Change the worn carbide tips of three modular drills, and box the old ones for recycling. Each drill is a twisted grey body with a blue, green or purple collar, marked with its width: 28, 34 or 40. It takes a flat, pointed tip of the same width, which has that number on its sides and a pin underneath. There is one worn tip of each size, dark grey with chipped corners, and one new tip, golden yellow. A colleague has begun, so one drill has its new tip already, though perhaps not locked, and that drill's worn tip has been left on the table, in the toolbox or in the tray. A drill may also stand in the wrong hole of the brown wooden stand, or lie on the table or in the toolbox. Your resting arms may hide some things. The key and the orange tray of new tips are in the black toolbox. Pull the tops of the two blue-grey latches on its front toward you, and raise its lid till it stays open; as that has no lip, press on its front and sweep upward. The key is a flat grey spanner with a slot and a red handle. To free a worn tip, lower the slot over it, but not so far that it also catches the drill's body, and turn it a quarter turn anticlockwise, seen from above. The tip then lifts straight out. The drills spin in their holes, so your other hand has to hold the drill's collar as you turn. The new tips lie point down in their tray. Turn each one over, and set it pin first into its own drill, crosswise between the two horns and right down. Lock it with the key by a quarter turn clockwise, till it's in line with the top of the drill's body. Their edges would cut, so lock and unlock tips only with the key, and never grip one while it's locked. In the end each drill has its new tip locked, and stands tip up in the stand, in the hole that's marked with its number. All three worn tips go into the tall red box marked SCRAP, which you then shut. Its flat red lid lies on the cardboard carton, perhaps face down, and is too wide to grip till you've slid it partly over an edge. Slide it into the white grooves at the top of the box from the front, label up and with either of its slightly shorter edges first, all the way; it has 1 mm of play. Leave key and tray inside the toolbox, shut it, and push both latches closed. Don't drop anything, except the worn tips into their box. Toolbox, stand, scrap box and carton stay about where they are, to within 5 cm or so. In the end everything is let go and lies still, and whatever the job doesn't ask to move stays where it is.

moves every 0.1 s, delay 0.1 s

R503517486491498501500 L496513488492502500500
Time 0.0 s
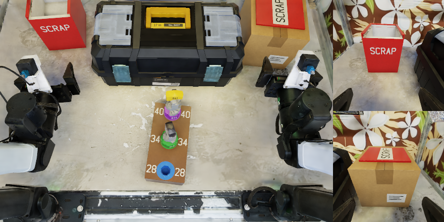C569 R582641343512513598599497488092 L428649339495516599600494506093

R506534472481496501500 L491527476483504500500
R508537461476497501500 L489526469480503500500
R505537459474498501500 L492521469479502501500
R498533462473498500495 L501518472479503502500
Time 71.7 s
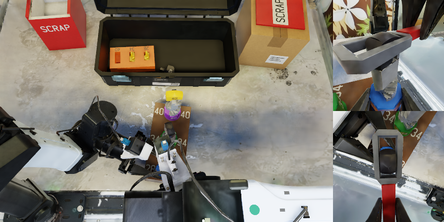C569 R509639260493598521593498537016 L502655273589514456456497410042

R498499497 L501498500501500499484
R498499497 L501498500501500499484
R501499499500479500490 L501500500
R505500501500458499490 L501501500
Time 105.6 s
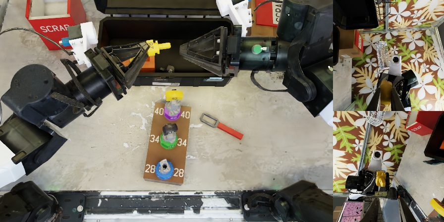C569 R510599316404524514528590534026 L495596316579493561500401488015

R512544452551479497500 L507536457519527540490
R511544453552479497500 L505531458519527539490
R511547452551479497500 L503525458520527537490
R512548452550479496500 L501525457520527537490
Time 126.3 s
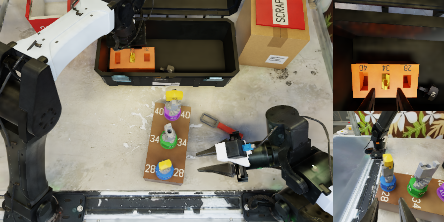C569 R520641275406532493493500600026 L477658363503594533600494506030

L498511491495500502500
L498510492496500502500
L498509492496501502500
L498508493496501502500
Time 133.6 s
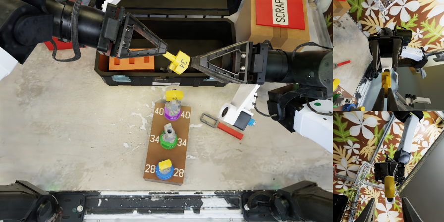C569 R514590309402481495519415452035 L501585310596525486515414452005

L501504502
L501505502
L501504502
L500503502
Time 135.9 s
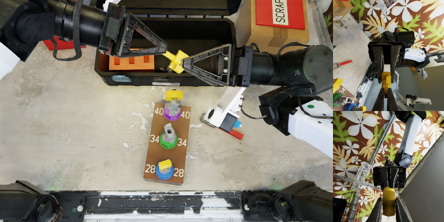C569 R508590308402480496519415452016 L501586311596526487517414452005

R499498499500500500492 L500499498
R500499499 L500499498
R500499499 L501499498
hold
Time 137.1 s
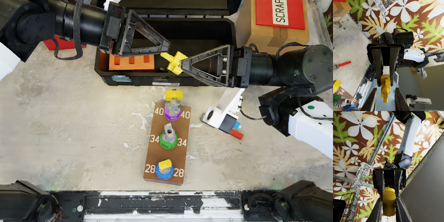C569 R507590307402480495520415452016 L502586311596525486516414452025

R502499502 L498502499
R502500502 L498502499
L498502499
L498502500
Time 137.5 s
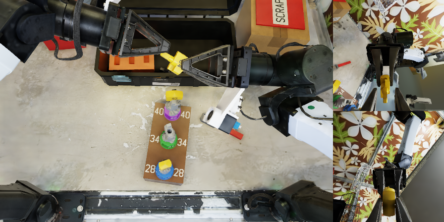C569 R507590307402480495520415452016 L502585310596525486515414451025

L491504496498501502500
L484506492497503502500
L475498496502504500500
L466488503507503498500
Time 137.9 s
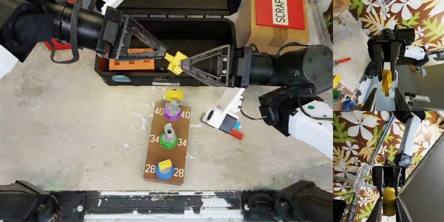C569 R507590307402480495520415452016 L499587309595526485517413454025

R499510502484502497490 L474500506522506495500
R497521505468503493490 L486523506533510493500
R496530501455504489490 L495554499539515494500
R496539498447505486490 L497565495546517492500
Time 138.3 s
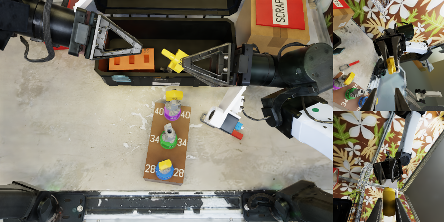C569 R508590308402482500517409463016 L491590311596526486512423438025

R495545493445505484490 L498563491552519490500
R496548491444506482490 L498560490555520489500
R498549490445507480490 L498556488553520489500
R499546488447508479490 L497556486550519489500
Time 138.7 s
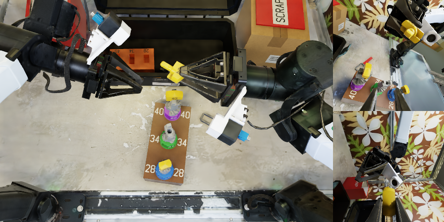C569 R507596305401497511504400507016 L489615306594529480495452412025

R500539486450509478490 L496550485543516490500
R501537483452509477490 L496544485537514491500
R503537481453509475490 L495535486527511493500
R505537480454510473490 L494531486518508496500
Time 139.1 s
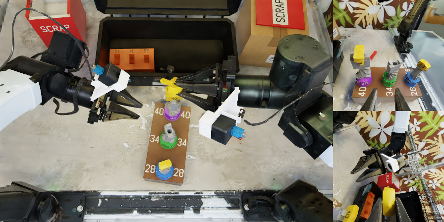C569 R507603303404522517489414550016 L487633300592531476479486403025

R506538479455510471490 L496519491511505497500
R507539478456511469490 L499510496506503498500
R508538477458511467490 L500502501504502499500
R509535475460511466490
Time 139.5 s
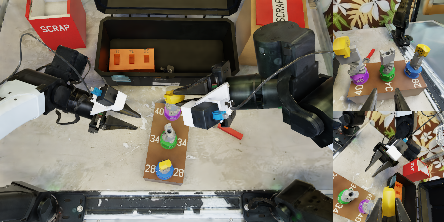C569 R507608300415551514478443579016 L486639297591532474474498404025

R508531476464511466490
R508528476467510466490
R507525478472508470490
R506521480476507473490
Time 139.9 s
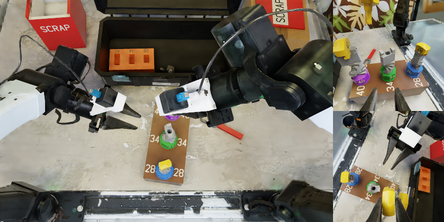C569 R506614296436577503475476594016 L486639297591532474473501404025

R501517483482504478490
R495512486486502483490
R494515489490500490490
R495519492493499495490
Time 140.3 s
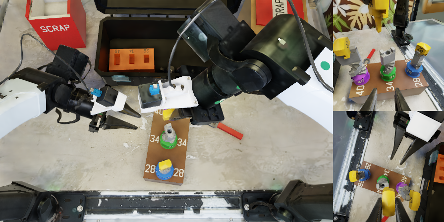C569 R504617295452587495478493597016 L486640297591532474473499404025

R499522491494498497490
R499524490494498498490
R499522490495497499490
R499517490495497500490
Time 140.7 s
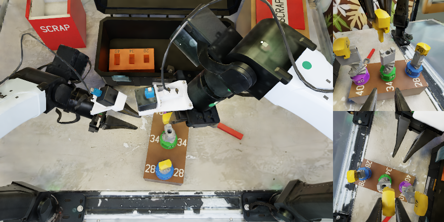C569 R505622295456589493479497598016 L486640297591532474473499404025

R498510491496497501490
R498505491497497501490
R498503491497497501490
R499503490497497501490
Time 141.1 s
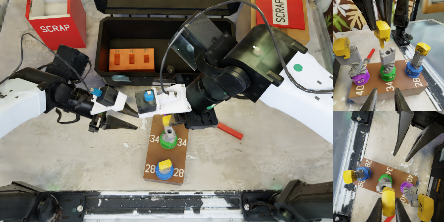C569 R505625295456590492479498598016 L486640297591532474473499404025

R499503490497497501490
R499503490496497501490
R499503490496497501490
R498501492497498501490
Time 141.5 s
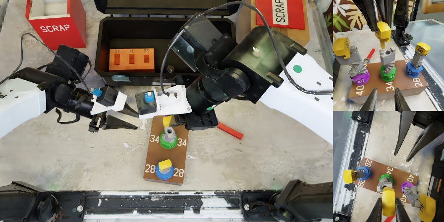C569 R505625294457590492478499598016 L486640297591532474473499404025

R499501493498498501490
R499499496
R500499498
hold
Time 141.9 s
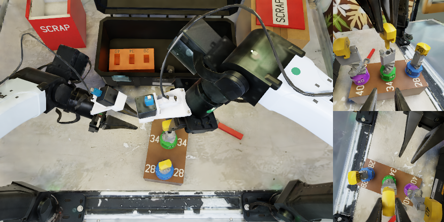C569 R505626292456589489477501597016 L486640297591532474473499404025

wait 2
R500502501
R500504502
R500506502
R500507503
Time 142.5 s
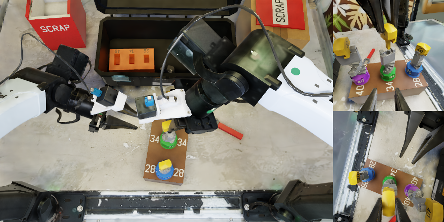C569 R505626292456589488476501597016 L486640297591532474473499404025

R500505503
R500502503
R499500503
R499500502
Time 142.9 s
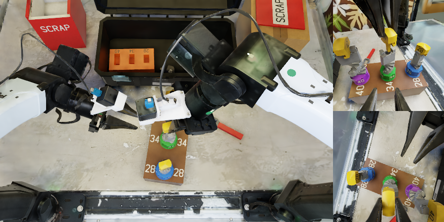C569 R505628292456589488476501597016 L486640297591532474473499404025

R499502502
R499503502
R500504502
R499504502
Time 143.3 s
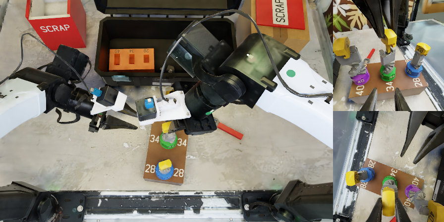C569 R505628292456589488476501597016 L486640297591532474473499404025

R500506502
R500508501
R500506501
R499503502
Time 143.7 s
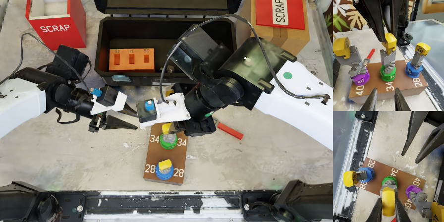C569 R505630292456589488476501597016 L486640297591532474473499404025

R498500503
R499500502
hold
hold
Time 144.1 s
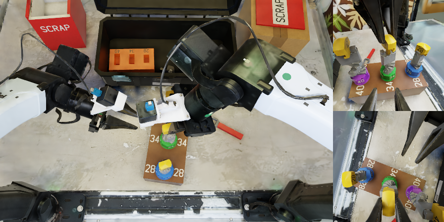C569 R504631292456589488476501597016 L486640297591532474473499404025

R499502501 L495508505498500511500
R499503501502500500490 L489516509496500523500
R499506501 L497513525497500528508
R499508501 L504509534499500529508
R500509502 L511506540500500526509
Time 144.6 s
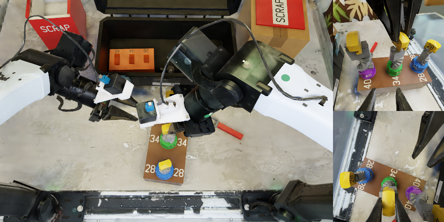C569 R504632292456589489476500597016 L486639305586544474473495404030

R500510501 L514506539499500523505
R500507501 L514510539498500522507
R500503502 L513512539497499521505
R500503502501501498517 L512517539497499520507
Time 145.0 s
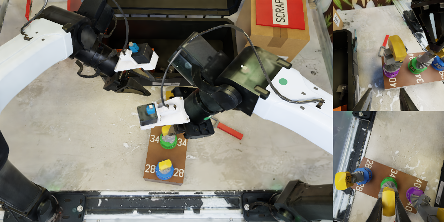C569 R504634292455589489476499597016 L494637321577558474472494404040

R500503501501501498517 L510520538497499520505
R500503501501501498513 L507526537497499519507
R501503502 L505531537498500519505
R505497498499501496500 L501537534498500517507
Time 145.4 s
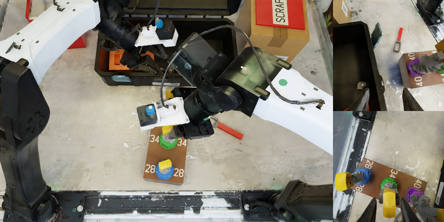C569 R504634292455589490475499597032 L500640338569567475473491404048

R509491495497501494500 L499540532498500516505
R505474498499501497500 L495539524498500514500
R498460503501501500500 L493537521499500512500
R497470503 L491533518500500510500
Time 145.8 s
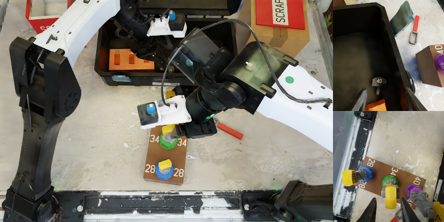C569 R505629292456589491476498597032 L503650350563573475474489404053

R500488500 L492530519502501509500
R505505496496501495500 L498532515504501507500
R504508497496501495500 L502536510504500505500
R502506498497500496500 L501540498500500506500
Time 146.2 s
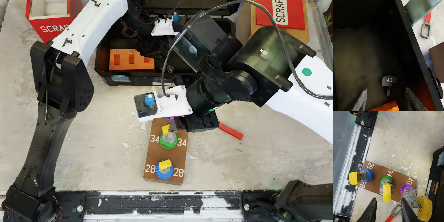C569 R504622293454588492476496597032 L504658355560576476474490404053

R502505499498500497500 L500540492498500506500
R501503500 L500524495500500505500
L500512498502500504500
L500501502504500503500
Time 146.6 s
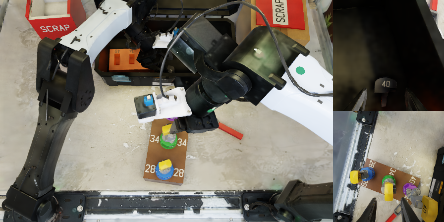C569 R505624292456589490476499597032 L504669353558576472474485405053

L498501501503499504500
R499499501 L496501500502499504500
L496501499501499504500
L497497500502500503500
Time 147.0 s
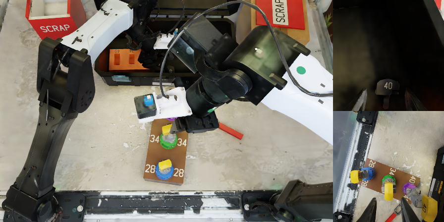C569 R505624292456590490476499597032 L505671353558577473474486404053

L499494501
L500493500
L500493500
L500495500
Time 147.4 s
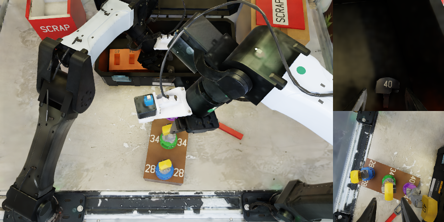C569 R505624292456590490476499597032 L504670354556579475475487404053

hold
L499502499
L499502499
L499502499
R513503503501503500500 L501506498
R527506506501505500500 L502511497500501500500
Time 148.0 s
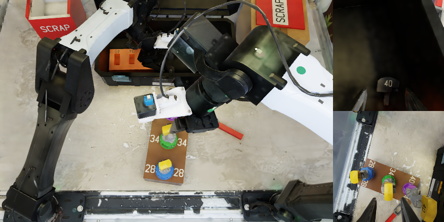C569 R505624292456589491476499597032 L504669354556579475475488404053

R542518511502510501500 L502516497
R551523515504514502500 L503516499
R550534517505517503500 L504512502502501499500
R545541519506519503500 L503509503
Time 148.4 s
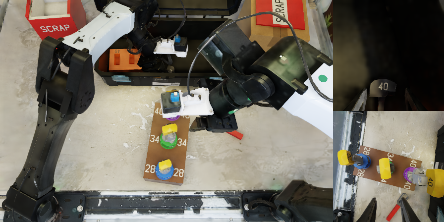C569 R518631296457590496489499599032 L504674352555579473474485405053

R541548521505521501505 L503506504
R539551523504524501505 L502506502
R536549523504526500500 L502503503
R536548523504527500500 L502503502
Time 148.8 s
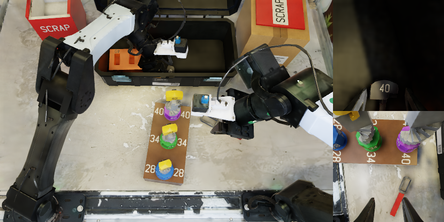C569 R533648300459591506513499599036 L504675352555579473474486404053

R531540520504525500500 L502503502500501499474
R528534520504524500500 L502503502500501499474
R524527518504521500500 L502503501500501499486
R522524517504519499500 L501504501500501499490
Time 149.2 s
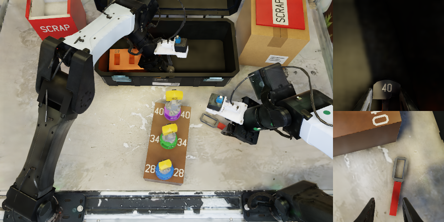C569 R544663304464592515538500593036 L504675352556579474474487404039

R516524508501513499500 L501505500500501500490
R510526499498507498500 L501505500500500500490
R506519496498503499500 L501505500
R504510498 L501504500
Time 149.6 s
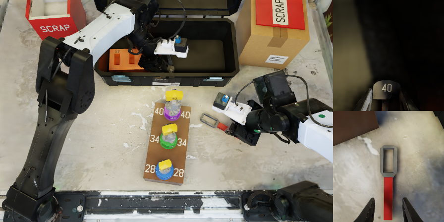C569 R549671305467593519548499588036 L504675353556579474474488404039

R502503500 L499501497498500501490
R502502500 L498499494496500501490
R503502498 L495490494496500502490
R503503498 L492481493495500502490
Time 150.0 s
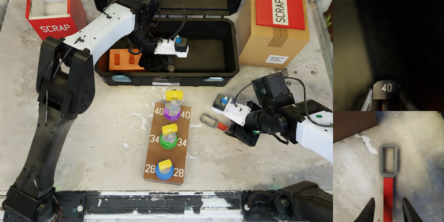C569 R549672306467592519548499588036 L504674353556579474474487404039

R503502497 L490474494496500502490
R502501498 L488472495496500502490
L489472499498500501490
L491471504500499499490
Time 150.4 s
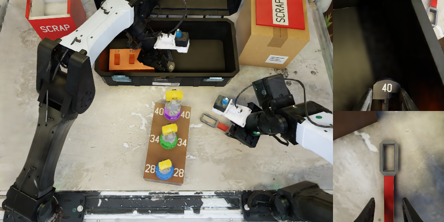C569 R549673305468593519549499587036 L504667352555579473472487405039

L490480507501496499490
L489488507501492498490
L488491503500491499490
L489481503502489498490
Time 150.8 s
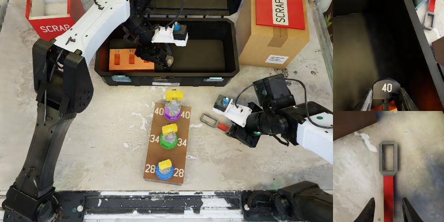C569 R550673305468593519549499587036 L502664353556579474475487404039

L492466509506488496490
L491460511508487495490
L488459513508483495490
L484462513507480495490
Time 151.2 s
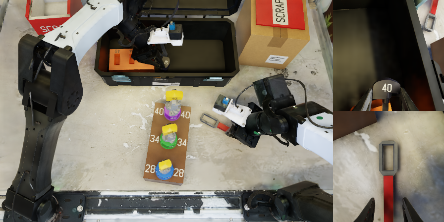C569 R550673305468593519549499587036 L500661353558579480484487402039

L474456514507473494490
L466449516508468494490
L451440517510462494490
L442434520511458494490
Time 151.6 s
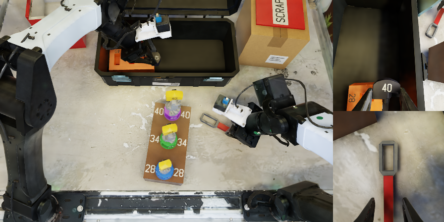C569 R550673305468593519549499587036 L492654352563577495507488401039

L435435521512456495490
L433439522511457495490
L431446524510458495490
L430451526510458495490
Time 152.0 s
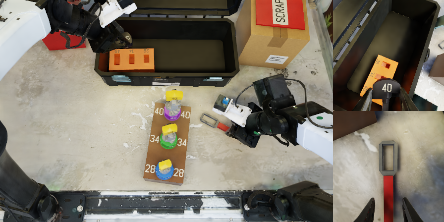C569 R550673305468593519549499587036 L472636355561574527546495411039

L427454530510457495490
L426455532512457495490
L423457537514455495490
L421460540515454495490
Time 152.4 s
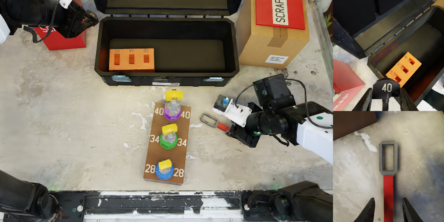C569 R550673305468593519549499587036 L451626362547570554577497436039

L424467542516454495490
L428472543516455495490
L440482541515460496490
L450494539513464496490
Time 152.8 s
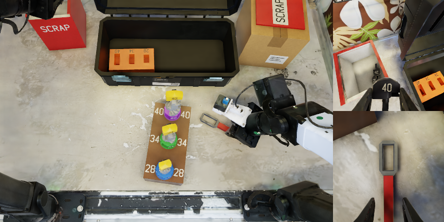C569 R550673305468593519549499587036 L431621373522563574596499472039

L463507533510472497490
L472512528507477498490
L480504519507484499490
L484495512507489500490
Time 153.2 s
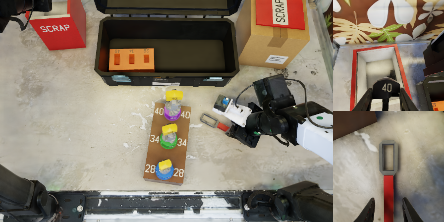C569 R550673305468593519549499587036 L424627381506562578600497495039

L486487508508492501490
L489485506508494501490
L490486505508494501490
L490487505507495501490
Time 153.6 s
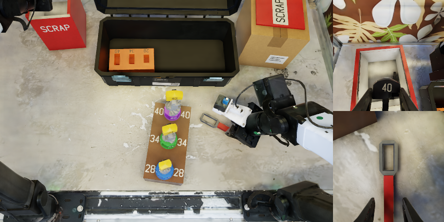C569 R550673305468593519549499587036 L422628383503561579600496499039

L492488504506496501490
L495487503505497500490
L497490501504498500490
L499493499
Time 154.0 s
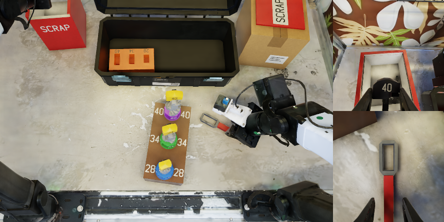C569 R550673305468593519549499587036 L421627384500558581600497502039

L500494498
L500494498
L500494499
L500496499
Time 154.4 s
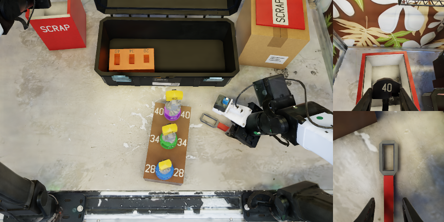C569 R550673305468593519549499587036 L420626384499557582600497503038

hold
hold
hold
R497506505502500500500 L500501500499501500520
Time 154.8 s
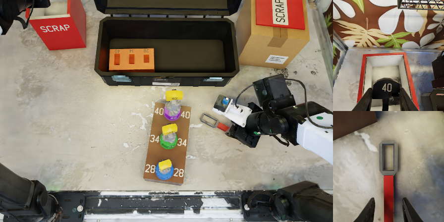C569 R550673305468593519549499587036 L420625384499556583600497503038

R494512509503500501500 L501501500499501500520
R496516505501500500500 L501501500499501500514
R498517501499500500500
R498510501
